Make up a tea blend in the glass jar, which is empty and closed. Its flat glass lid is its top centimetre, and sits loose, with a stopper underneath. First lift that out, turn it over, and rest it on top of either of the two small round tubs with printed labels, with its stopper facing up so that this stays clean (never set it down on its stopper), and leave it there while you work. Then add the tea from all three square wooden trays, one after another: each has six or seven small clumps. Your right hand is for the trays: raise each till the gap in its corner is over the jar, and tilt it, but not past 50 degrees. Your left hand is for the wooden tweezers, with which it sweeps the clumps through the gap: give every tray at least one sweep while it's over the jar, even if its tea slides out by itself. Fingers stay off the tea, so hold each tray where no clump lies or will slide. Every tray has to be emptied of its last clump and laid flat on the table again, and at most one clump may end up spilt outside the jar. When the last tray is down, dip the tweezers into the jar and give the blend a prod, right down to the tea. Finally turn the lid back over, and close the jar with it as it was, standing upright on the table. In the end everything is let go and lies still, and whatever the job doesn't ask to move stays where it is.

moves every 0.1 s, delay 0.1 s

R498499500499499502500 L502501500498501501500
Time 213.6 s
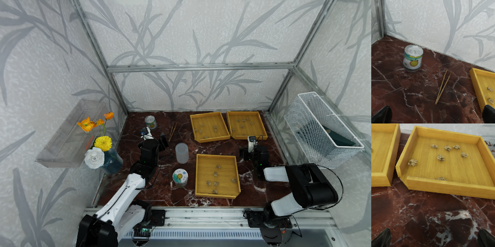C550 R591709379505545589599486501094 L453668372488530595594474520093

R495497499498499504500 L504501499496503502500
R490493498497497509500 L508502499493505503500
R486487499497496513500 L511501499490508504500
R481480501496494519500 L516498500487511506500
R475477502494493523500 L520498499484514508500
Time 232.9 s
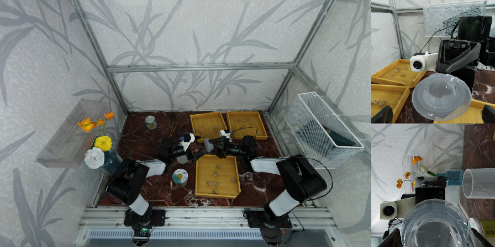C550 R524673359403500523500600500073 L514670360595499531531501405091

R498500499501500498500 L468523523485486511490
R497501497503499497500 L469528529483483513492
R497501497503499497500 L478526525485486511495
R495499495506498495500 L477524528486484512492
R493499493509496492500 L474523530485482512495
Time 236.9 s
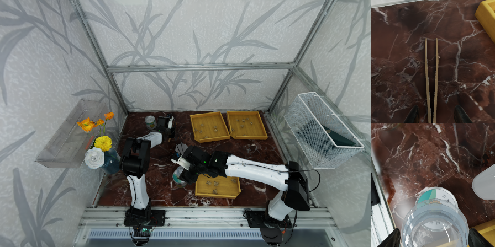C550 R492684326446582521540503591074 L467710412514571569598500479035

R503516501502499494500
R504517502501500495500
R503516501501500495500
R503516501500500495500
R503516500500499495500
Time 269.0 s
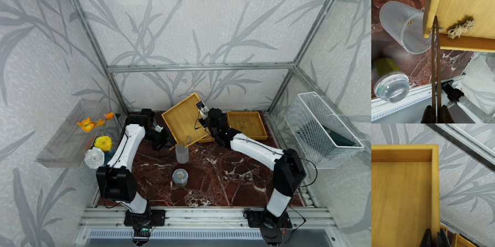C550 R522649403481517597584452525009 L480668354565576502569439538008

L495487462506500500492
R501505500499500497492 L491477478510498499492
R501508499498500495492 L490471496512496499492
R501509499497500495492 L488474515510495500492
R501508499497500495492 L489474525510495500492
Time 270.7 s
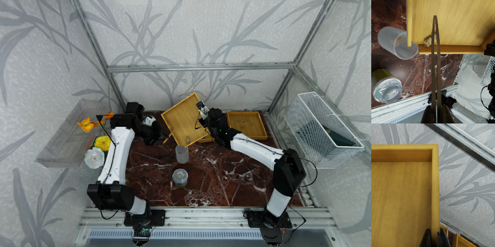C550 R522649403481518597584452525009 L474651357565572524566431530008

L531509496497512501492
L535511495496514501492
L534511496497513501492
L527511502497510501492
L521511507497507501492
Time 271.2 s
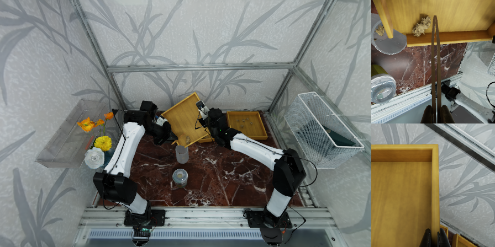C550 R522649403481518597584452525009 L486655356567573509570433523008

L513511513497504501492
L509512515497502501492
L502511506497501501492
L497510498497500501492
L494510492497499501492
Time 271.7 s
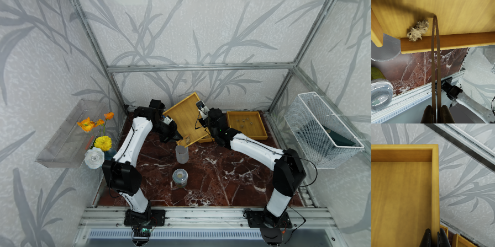C550 R522649403481518597584452525009 L490660360567574502572435524008

L491512489496498501492
L488515486495497502492
R499497500 L485516485495496504492
R499496500 L485516485494496504492
R500496500 L485516485494496505492
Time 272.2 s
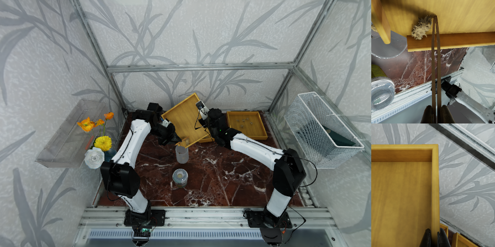C550 R522650402481519596583451526009 L488663358568573501570434527008

R500496501 L486515485494496505492
R500496501 L486516483493497505492
R499497500 L487516482493497505492
R499497500 L487517481493497505492
R500497500 L487512477495497504492
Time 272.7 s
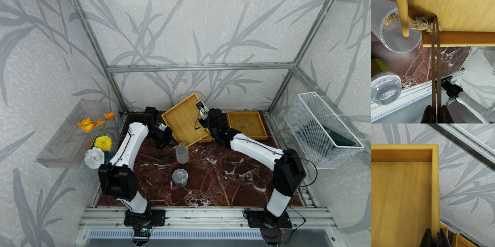C550 R522650403481519596583451526009 L484666355568573500569436533008

R500498500 L487507475497497504492
R500498500 L488496468501497503492
R501498501 L488488463505497502492
L487479479508495501492
R501503500 L486474500509494501492
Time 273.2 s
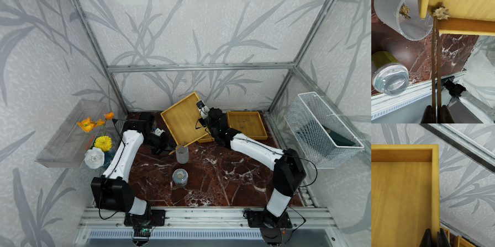C550 R521648403480516597585454525009 L480664347567574505569435533008

R501505499 L486476519508493501492
R501505499 L488477527508494501492
R501505500 L490483524506495502492
R501505500 L491486521505496502492
R501505500 L493490515504497502492
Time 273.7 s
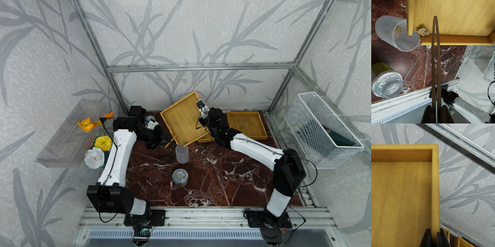C550 R521648403480516597585454525009 L476654354567572519566431529008

R501505500 L493493512503497502492
R501504500 L495498506
R500503500 L496500503
L497502501
L498502501
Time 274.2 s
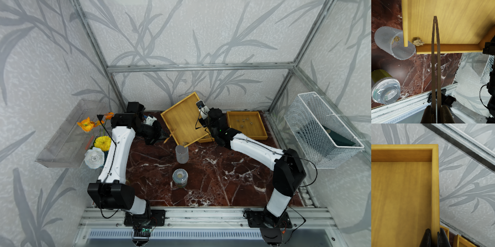C550 R521649403480517597584453526009 L475651357567571523565430528008

L498502501
L498502501
L498502501
L498501500
L499501500
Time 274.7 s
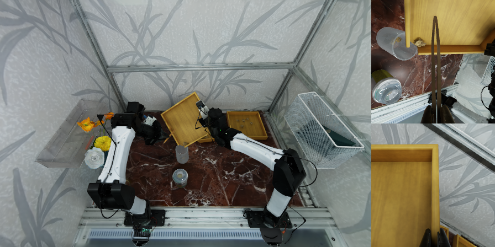C550 R521649403480517597584453526009 L474651357565572524566431529008

hold
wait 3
L505502497499502500492
L510505494498504500492
L519511489495508500492
L527516485493511500492
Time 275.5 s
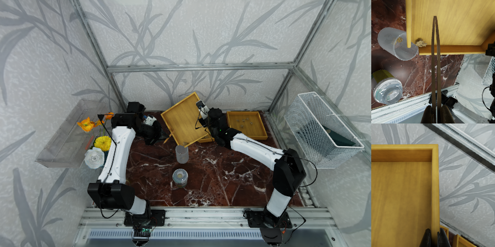C550 R521649403480517597584453526009 L475651357565572523567431528008

L531522483491512500492
L531524482490512501492
L525523489490510501492
L520522496491508501492
L514521504492505501492
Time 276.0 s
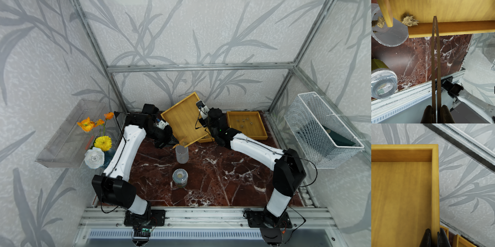C550 R521649403480517597584453526009 L487657352567574506571434523008

L511519509493503501492
L504515506494501501492
L498511503496499500492
L493507498497498500492
L490508494497497500492
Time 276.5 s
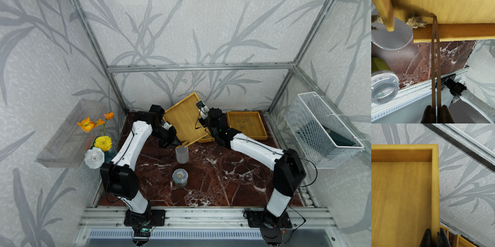C550 R521649403480517597584453526009 L489664354565576498573438528008

L487510492496496500492
L484512490495495501492
L484512489495495502492
L485512488495496502492
L487507483498496502492
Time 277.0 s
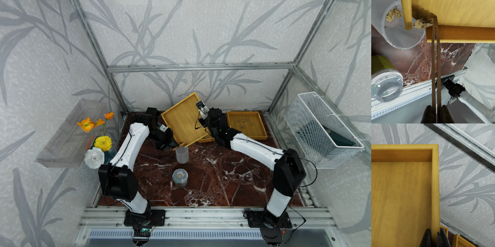C550 R522649403481518597584452526009 L485667353566575498571438533008

L488502479500497501492
L489491472505497500492
L489481469509497499492
L488475486511496499492
L487472505511494499492
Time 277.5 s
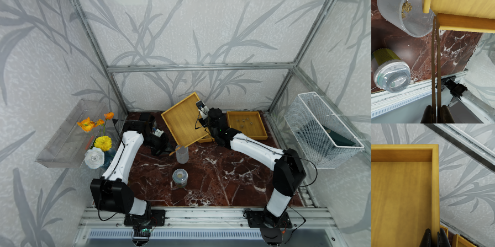C550 R522649403481518597584452525009 L480664346566575505570437533008

L487475520509494499492
L488476527509494500492
L490481524507495500492
L492484521506496500492
L493489516504497500492
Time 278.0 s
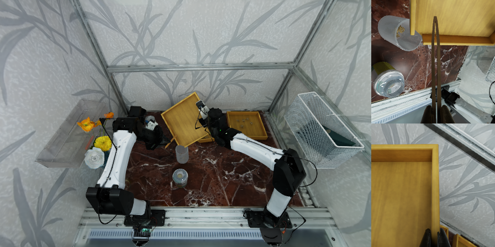C550 R522649403481518597584452525009 L475654353565573520567432530008

L495491513503498500492
L497495508
L498498504
hold
hold
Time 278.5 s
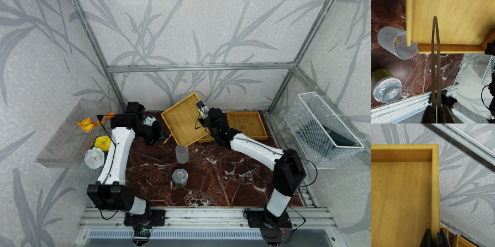C550 R521649403481517597584453525009 L474651357565572524566431529008

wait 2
R503498505498500501492
R505497510496501501492
R512498518491500502492
R519506524486500502492
R529524517482497500492
R534540508479493498492
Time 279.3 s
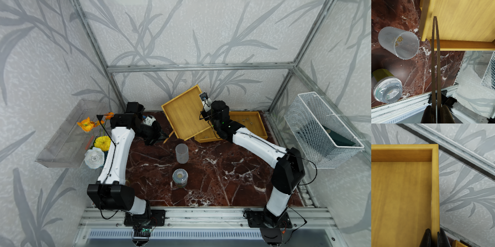C550 R526641409481517597588459525009 L474651357565572524566431530008

R530548498479490497492
R529548490480488498492
R531541484482487499492
R528530482484487501492
R528525480485487502492
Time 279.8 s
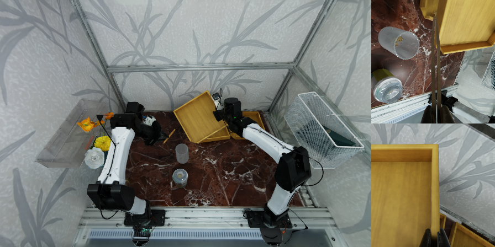C550 R542655413474537589586466539009 L474651357565572524566431530008

R528527480485486502492
R527531479485486501492
R526537477484485500492
R525541474483484500492
R520538473484485500492
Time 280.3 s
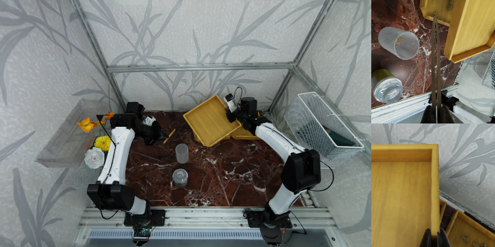C550 R556661412466545583584474548009 L474651357565572524566431530008

R513538469483481499492
R509538465483478499492
R499540459482474499492
R491543455482472499492
R479545449482470499492
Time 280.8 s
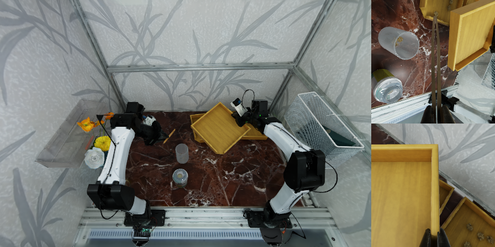C550 R565669408454554571575480563009 L474651357565572524566431530008

R472546445481468498492
R466548440481468498492
R472543448482475499492
R470543446482475499492
R474540450482479500492
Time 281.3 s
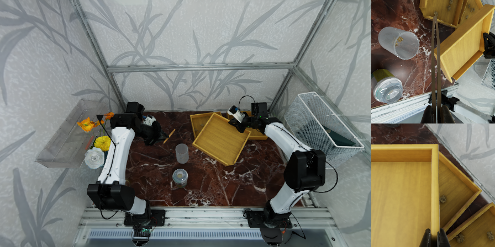C550 R558674398440560553554481582009 L474651357565572524566431530008

R473543444482477499492
R471545438481476499492
R477541444481480499492
R480536446481482500492
R480535444482481500492
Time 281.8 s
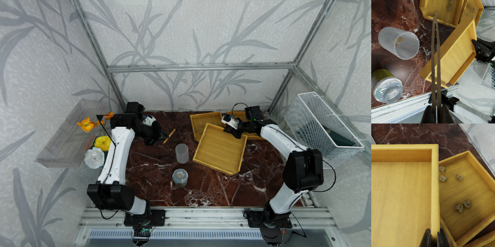C550 R550680388434564538536482592009 L474651357565572524566431530008

R477540437481479500492
R481538442481482500492
R484534446481484500492
R486536448483485500492
R484546445482484500492
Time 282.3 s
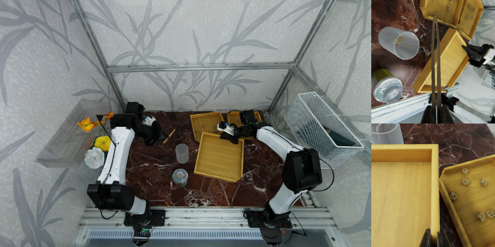C550 R545686380431567527522484596009 L474651357565572524566431530008

R486544447482486500492
R487548457483488501492
R489551467486491502492
R491546469486492502492
R492548469486493501492
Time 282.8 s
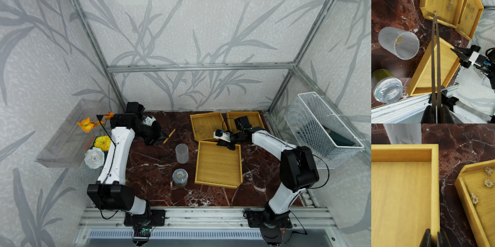C550 R541697374430569518513487598009 L474651357565572524566431530008

R492542471487493502492
R494537472487494502492
R496538470486494501492
R496536468485494501492
R497532466485494501492
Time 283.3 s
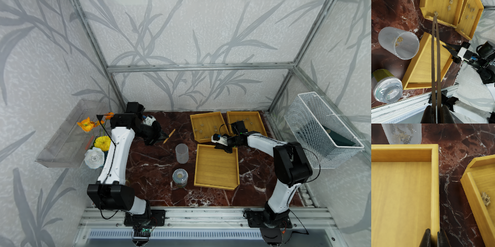C550 R539706375430569518512486598009 L474651357565572524566431530008

R498532465485494501492
R498530464485494501492
R499530464484494501492
R499530464484494501492
R499530463484494501492
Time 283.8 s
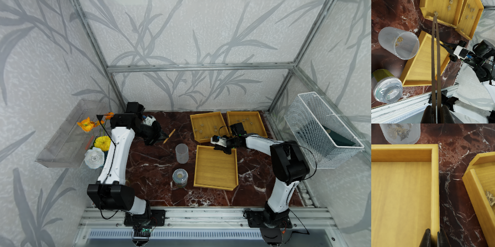C550 R538710376429568518511485598009 L474651357565572524566431530008

R499533463484494500492
R500533463484495500492
R500532463484495500492
R501531463484495500492
R501531463484495499492
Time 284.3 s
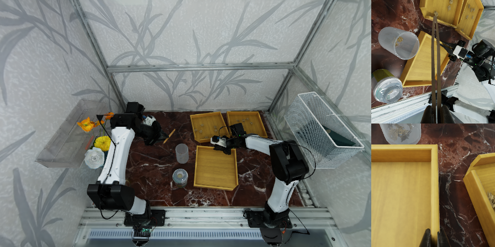C550 R538711376428567518511486598009 L474651357565572524566431530008

R501531463484495499492
R501531463484495499492
R502530464484495498492
R503528464485495498492
R503527464485495497492
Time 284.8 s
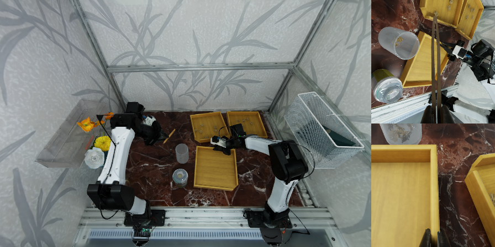C550 R537712375427566517511487599009 L474651357565572524566431530008

R503524468486495497492
R502514477490496497492
R502506485495497497492
R503503490497498497492
R503502493498499497492
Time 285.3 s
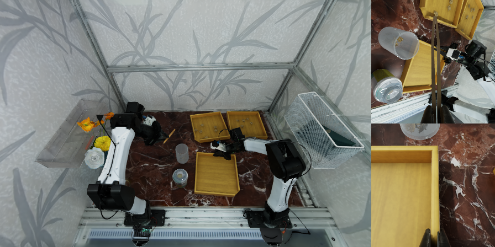C550 R537718367427568506507499600009 L474651357565572524566431530008

R503500497
R502499500
R502499500
R503499500
R503499500
R502499500
R502499500
R502500501
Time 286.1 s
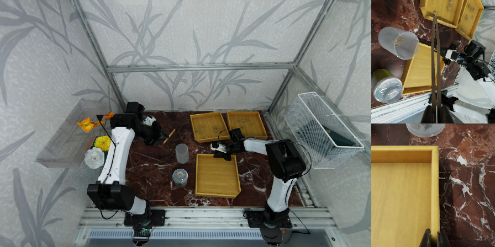C550 R538718366427569505507499600009 L474651357565572524566431530008

R502500501
hold
hold
R501500501500500500522
R500500501500500500522
R499498502501500501518
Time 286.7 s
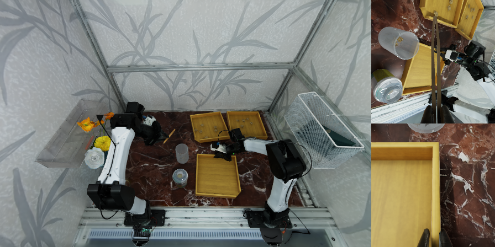C550 R539719365430571504506501600020 L474651357565572524566431530008

R496494508503501504500
R496493510504501505500
R496493510504501505500
R496488508503501504500
R497482506502501504500
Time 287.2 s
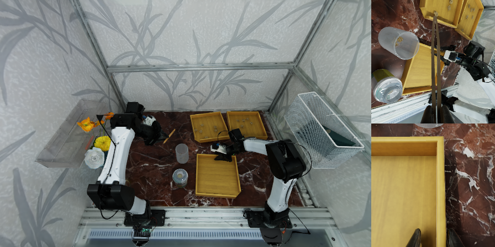C550 R539719365430572504506500600030 L474651357565572524566431530008

R498470504501501503500
R498456504501501503500
R499448507500502503494
R501449507499504502494
R505466514497510502500
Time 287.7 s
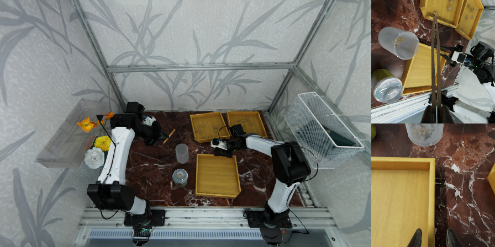C550 R538708368429570507506496600026 L474651357565572524566431530008

R510481520495515501500
R514492531495521501500
R517494543497525500500
R513496538499521500500
R513498542500522500500
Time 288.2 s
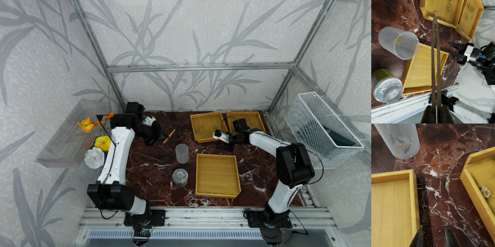C550 R541701376430569518524499597024 L474651357565572524566431530008

R514503546499524500500
R513504540499520499500
R514503544500522499500
R516501548500524499500
R514500542501521500500
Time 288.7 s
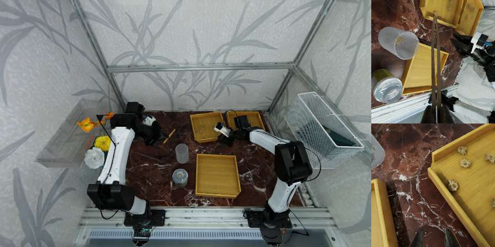C550 R545701389437570533547500588024 L474651357565572524566431530008

R516501546501523500500
R518502548501525500500
R515501542501521499500
R517501545502523499500
R519500548501525499500
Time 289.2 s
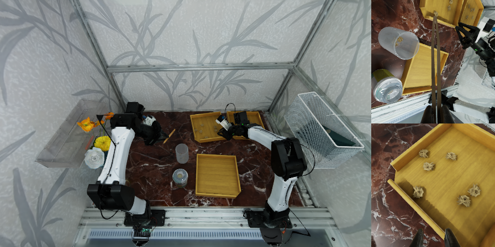C550 R548701400445570545564501577024 L474651357565572524566431530008

R517501542502521500500
R518501545502523500500
R520502546501525500500
R517501541502522500500
R519501543502523499500
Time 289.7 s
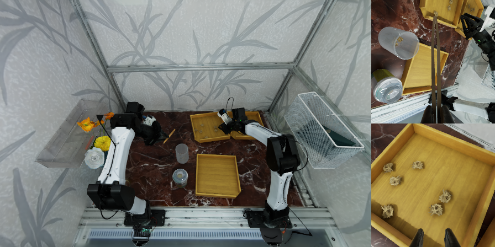C550 R552701414458571557580500560024 L474651357565572524566431530008

R521502544501525499500
R523502549501527499500
R523505544500527499500
R520508529499521499500
R519510524498519499500
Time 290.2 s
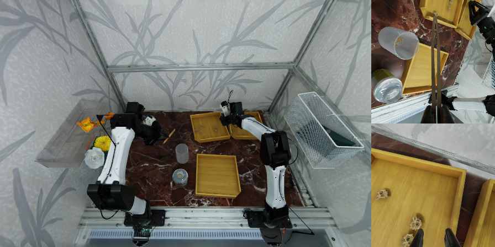C550 R556699429473569567593499538024 L474651357565572524566431530008

R517510521498517499500
R515509522499515499500
R514510519499513499500
R513512515499512499500
R512512514499511499500
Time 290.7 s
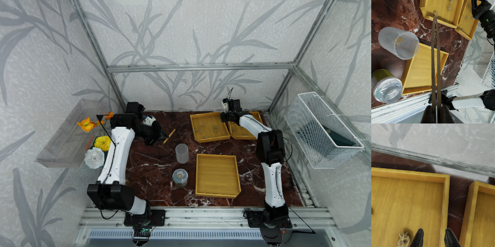C550 R559700436483570570597500525024 L474651357565572524566431530008

R511511512500509499500
R509513510500507499500
R508514508500506499500
R508515508500505499500
R507513508501505499500
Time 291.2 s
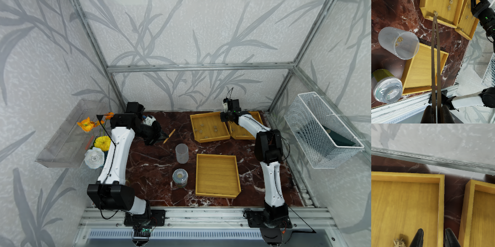C550 R560702437486571569598500520024 L474651357565572524566431530008

R507511508501504499500
R507509508501504499500
R507509508502504499500
R507509508502504499500
R507509508502504499500
R506508506501504499500
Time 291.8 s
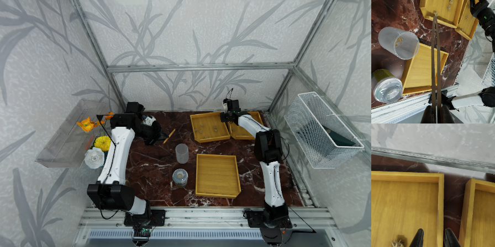C550 R561704438487571570598500519024 L474651357565572524566431530008

R504505504501503499500
R503500503
R502496503
R500496502
R499497500
